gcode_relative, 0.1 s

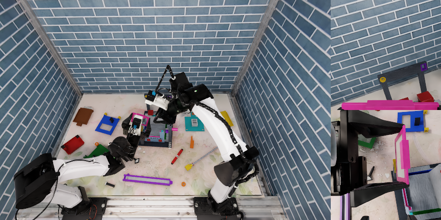R 289 -42 317, 9 69 -71, 98 -20 -8, 37. L 319 41 270, 97 -21 10, -18 -95 -25, 81. Camera -120 -86 875, 63 1 -78, 0 -100 -2

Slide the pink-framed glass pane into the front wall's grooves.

T1 G91 G1 X0.0 Y0.0 Z0.0 A0.0 B0.0 C0.0 S37.7
T2 G91 G1 X-3.7 Y-4.7 Z-1.0 A-0.3 B-0.5 C-0.1 S40.6
